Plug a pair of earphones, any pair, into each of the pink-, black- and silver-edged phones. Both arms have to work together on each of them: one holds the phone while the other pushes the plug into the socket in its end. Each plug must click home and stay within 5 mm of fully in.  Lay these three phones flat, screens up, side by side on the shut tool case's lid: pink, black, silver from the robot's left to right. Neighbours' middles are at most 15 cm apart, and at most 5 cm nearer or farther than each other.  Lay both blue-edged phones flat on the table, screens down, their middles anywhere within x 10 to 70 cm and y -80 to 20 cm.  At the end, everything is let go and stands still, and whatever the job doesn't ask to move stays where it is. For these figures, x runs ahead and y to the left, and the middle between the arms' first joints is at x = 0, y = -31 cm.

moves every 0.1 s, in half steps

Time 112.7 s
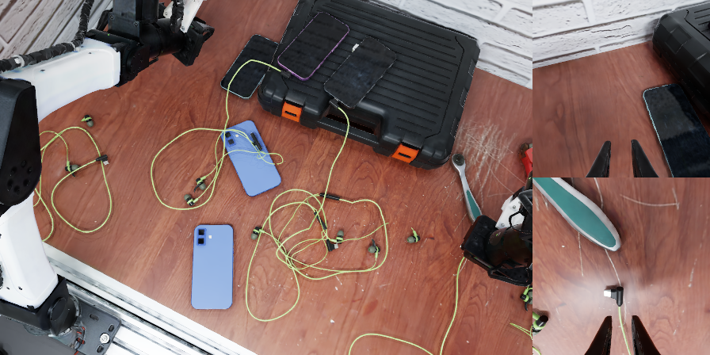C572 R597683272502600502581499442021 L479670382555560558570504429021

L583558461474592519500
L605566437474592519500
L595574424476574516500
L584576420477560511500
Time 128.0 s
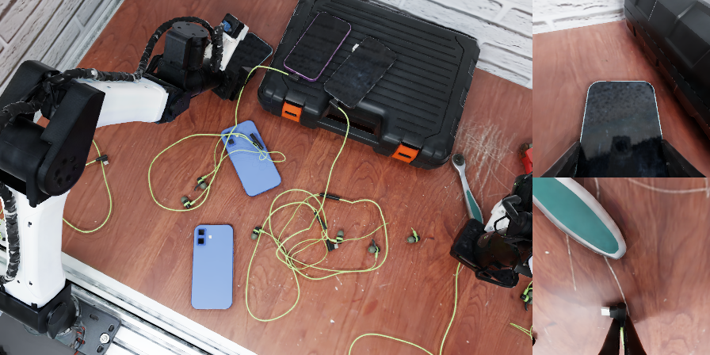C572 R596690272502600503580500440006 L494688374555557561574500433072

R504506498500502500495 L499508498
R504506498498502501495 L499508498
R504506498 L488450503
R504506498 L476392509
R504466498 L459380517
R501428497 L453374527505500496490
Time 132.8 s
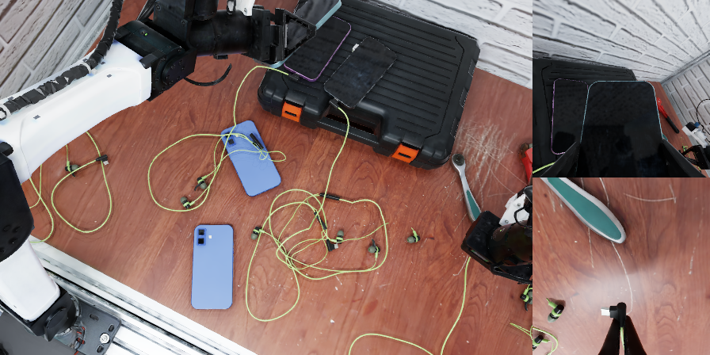C572 R595679272500600502578502437006 L519634352585538536552440439072

R449408519511556561495 L638386408460510415490
R437386517511566574495 L640394412461510412490
R424380512508570582495 L640412416456510412490
R414370510509572589495 L639438419453508414490
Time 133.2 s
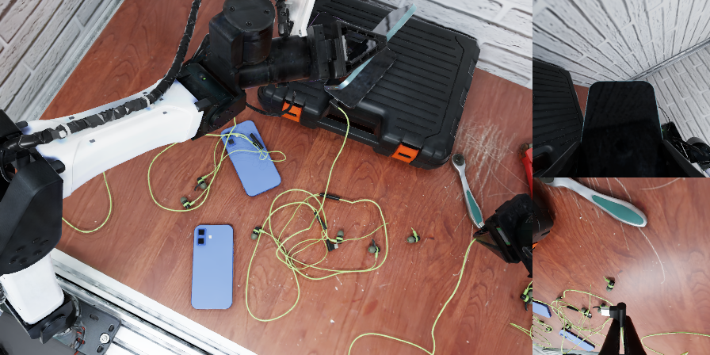C572 R590663277472595516548529417006 L546622335597506523516412455072

R413360512508572591495 L633448421451506415490
R415350516512574592495 L630450425454504411490
R419338521517576587495 L626438429455500406490
R422354522521574585495 L616440432457498401490
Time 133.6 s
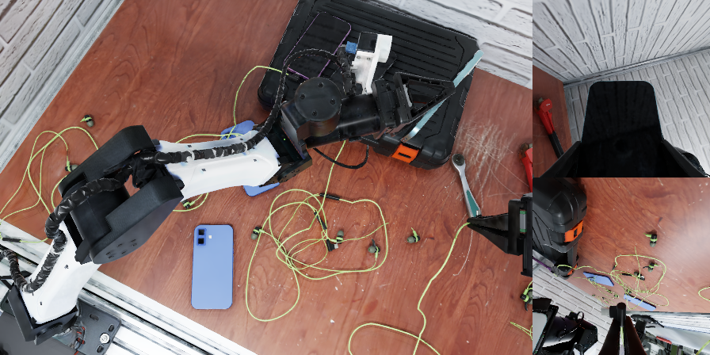C572 R580648280447577535500541409006 L572629320596479519483404480072

R424380523521574585495 L606452434456498402490
R441420526519562573495 L575468449462498414490
R459444530519550559495 L550484465465496430490
R479448534520530537495 L512474492476494454490
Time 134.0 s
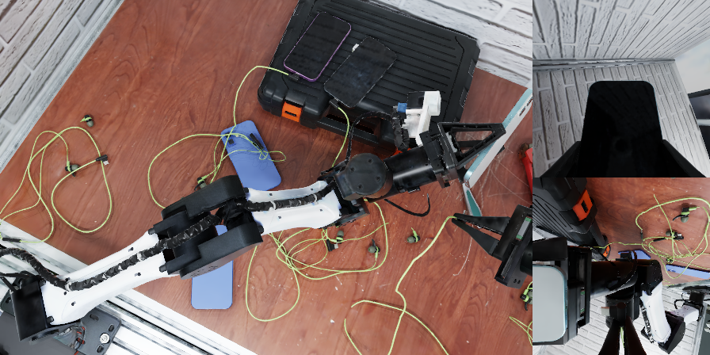C572 R572642280440558555457535417006 L589634306585451522451413497072

R489450527519516522495 L489456514485492469490
R491448522520504510495 L478448524491490480490
R489456510516500506495 L479442521496492482490
R486462502515496504495 L484446514498492486490
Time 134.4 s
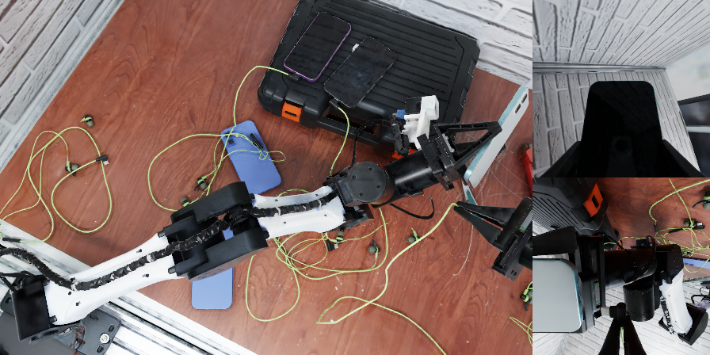C572 R572640284441553561450534421006 L589634308581448526446416500072

R484464499512496503495 L488450508500494487490
R486470498512496501495 L489454505501496488490
R490480498507496501495 L492466502500498491490
R495492498 L496482500
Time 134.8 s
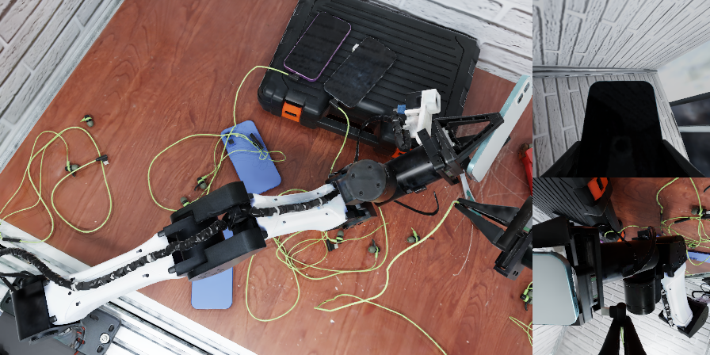C572 R570635283439548563450538422006 L587629309578444528442419499072

L499490498
R502504499 L501490497
R502504499 L501490497
R502504499 L501490497
R502504499 L501490497
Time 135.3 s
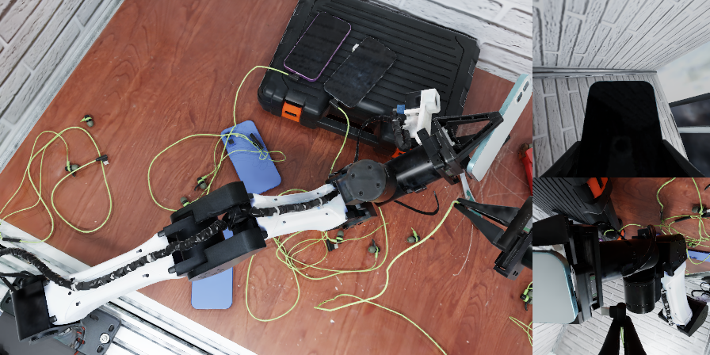C572 R570635283439548563450538422006 L587629310577444529441419499072

R502504499 L501492497
R503504501 L501492497
R503504501 L501494497
R503502501 L501494497
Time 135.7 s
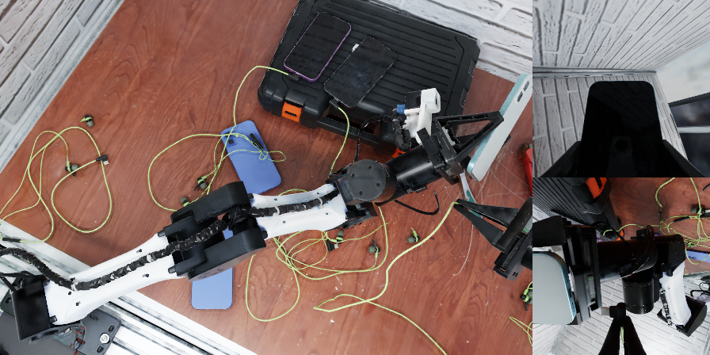C572 R570635283439548562451538422006 L587629310577443529441419499072

R504502503 L501494497
R504502503 L499494498
R504502503 L500494500
R504502503
R502502504
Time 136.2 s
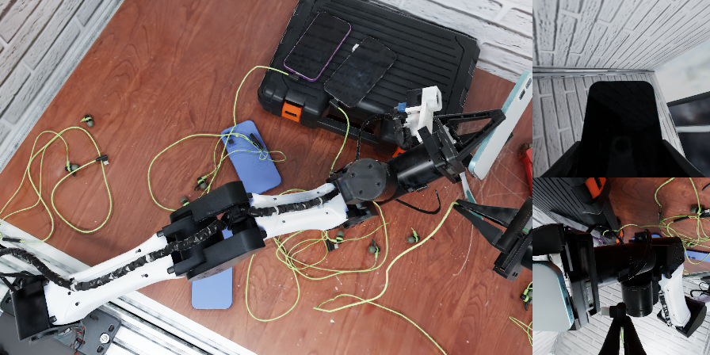C572 R570635283438548562451538422006 L587627310577443529440420499072

L504508498
L504508498
L502508499
L500506500
L502506499
L502506499
L502506499
R502502513499504498495 L500506500
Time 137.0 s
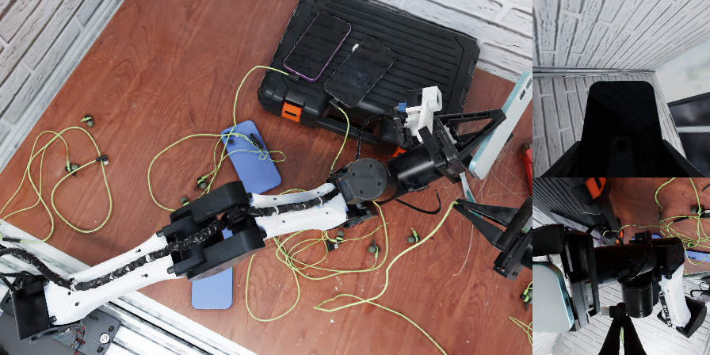C572 R570635283439548562451538422006 L587627310577443529441419499072

R503502525499508498495 L500506500
R507500528499508498495 L500506500
R508496527499506498495 L502506499
R511494523 L500506500
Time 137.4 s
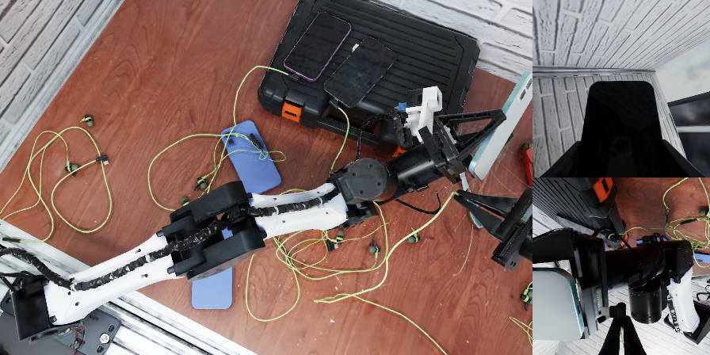C572 R571635287441549564449538423006 L587627309577443529441419499072

R510492522 L500506500
R504496514 L500506500
R501500506 L500506500
L500506500
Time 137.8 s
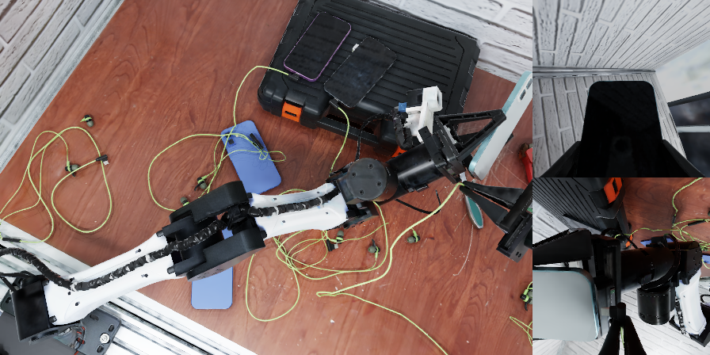C572 R573634289442549565448539424006 L587627309577443529441419499072

R497502499 L500504500
R497502499 L500504500
R497504499 L500504500
R497502499
R497502499
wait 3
R499502498
R498504496
R499504498
R500502500
R501502502
R502500504
